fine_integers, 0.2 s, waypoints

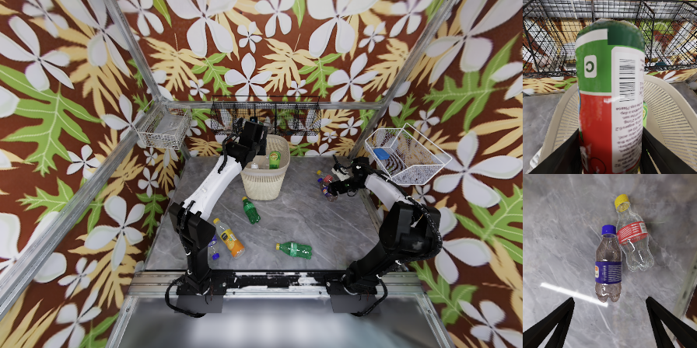R 408 -339 105, 37 12 -92, 31 -95 0, 94. L 503 85 328, 84 -12 -53, -12 -99 4, 58. Camera -48 64 797, 63 0 -78, 0 -100 0
40796,-33887,10505,-29778,-4680,-6086,9407,50293,8465,32849,26646,-1295,14737,5814

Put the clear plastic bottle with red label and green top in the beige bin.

40796,-33887,10505,-29778,-4679,-6085,9483,50330,8419,32772,26680,-1301,14694,1778
